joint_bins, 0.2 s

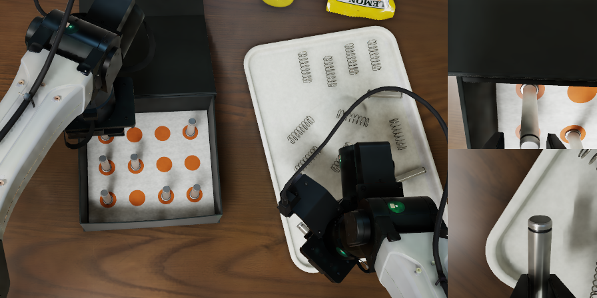R joints 4 84 47 -53 -5 -43, 227 -224 58, 1 8 -100, 73 -68 -5, 10. L joints -23 124 105 -73 1 -27, 384 91 85, -3 1 -100, 9 -100 -1, 23. Camera 158 1 872, 24 -10 -96, 0 -99 11

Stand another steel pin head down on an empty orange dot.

119 110 115 150 68 105 0 127 128 153 104 132 119 67
